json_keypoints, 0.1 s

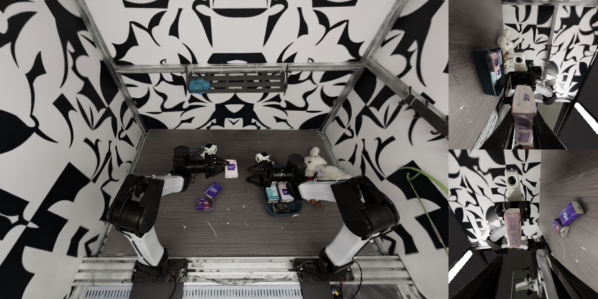R 310 -38 181, 1 100 -4, -7 -4 -100, 63. L 345 55 199, 4 -100 -2, 3 -2 100, 20. Camera -54 65 801, 63 0 -78, 0 -100 0
{"right": {"points": [308.8, -158.3, 185.7, 312.4, -36.9, 222.7, 306.9, -39.8, 140.0]}, "left": {"points": [340.3, 175.1, 201.2, 345.5, 54.8, 218.7, 344.4, 55.5, 179.0]}}

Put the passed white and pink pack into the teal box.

{"right": {"points": [307.9, -155.9, 195.8, 308.5, -36.0, 237.5, 308.9, -35.9, 154.4]}, "left": {"points": [340.8, 174.4, 198.4, 341.2, 54.5, 212.9, 341.1, 54.4, 184.4]}}
